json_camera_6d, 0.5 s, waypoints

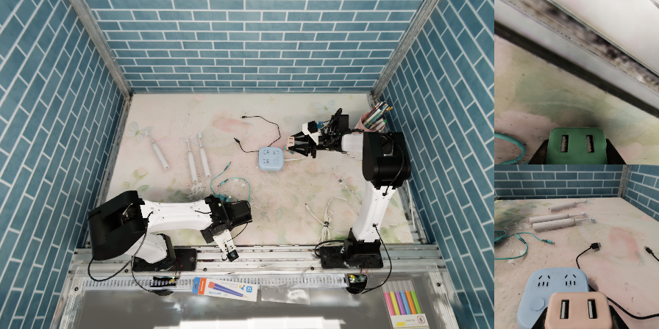R 168 -81 1005, -98 0 21, 10 -88 46, 41. L -105 224 915, -10 35 93, -85 46 -27, 41. Camera 930, 1 -49 -87
{"right": {"position": [0.168, -0.081, 1.005], "rotation": [-0.181, -0.473, -0.862, 0.099, -0.881, 0.463], "gripper": 0.041}, "left": {"position": [-0.105, 0.224, 0.915], "rotation": [0.521, 0.817, -0.246, -0.847, 0.461, -0.266], "gripper": 0.041}}

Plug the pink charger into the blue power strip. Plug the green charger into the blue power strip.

{"right": {"position": [0.155, -0.079, 1.003], "rotation": [-0.162, -0.486, -0.859, 0.085, -0.874, 0.479], "gripper": 0.000}, "left": {"position": [-0.105, 0.224, 0.915], "rotation": [0.521, 0.817, -0.246, -0.847, 0.460, -0.266], "gripper": 0.000}}
